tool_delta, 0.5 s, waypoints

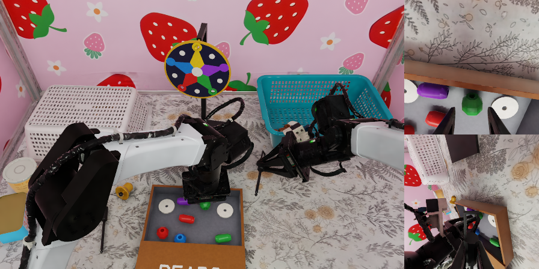R 142 584 457, -78 59 18, 53 79 -29, 14. L 5 666 417, -2 99 15, 99 0 11, 39. Camera 714, 0 73 69, 100 0 0

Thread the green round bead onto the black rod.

R500500500500500500486 L498502518499500500499
